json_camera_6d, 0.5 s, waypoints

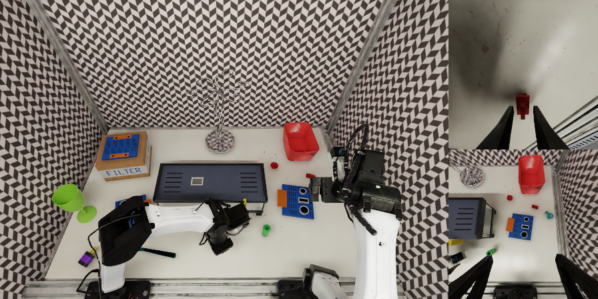R 309 112 706, 0 6 100, 100 -1 0, 96. L -20 336 838, 1 63 78, 49 68 -55, 28. Camera 889, -1 -63 -78
{"right": {"position": [0.309, 0.112, 0.706], "rotation": [-0.011, -0.998, 0.065, 1.000, -0.011, 0.002], "gripper": 0.096}, "left": {"position": [-0.020, 0.336, 0.838], "rotation": [0.873, -0.387, 0.297, 0.488, 0.676, -0.552], "gripper": 0.028}}

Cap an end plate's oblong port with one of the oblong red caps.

{"right": {"position": [0.309, 0.112, 0.706], "rotation": [-0.011, -0.998, 0.065, 1.000, -0.011, 0.003], "gripper": 0.096}, "left": {"position": [-0.020, 0.336, 0.838], "rotation": [0.876, -0.380, 0.296, 0.482, 0.678, -0.555], "gripper": 0.006}}
